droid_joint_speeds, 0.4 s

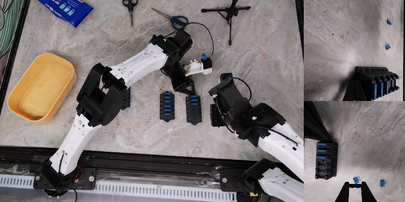R joints 35 63 41 -48 13 28, 212 -201 93, 41 0 -91, 7 -100 3, 17. L joints -42 145 118 -57 44 28, 296 -121 19, -40 -57 -72, -82 -12 56, 0. Camera -2 -5 845, 31 3 -95, 1 -100 -3

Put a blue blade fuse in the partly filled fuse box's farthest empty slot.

[1.01, 0.04, -0.27, 0.38, 1.00, 0.73, 0.97, 0.00, 0.00, 0.00, 0.00, 0.00, 0.00, 1.00]
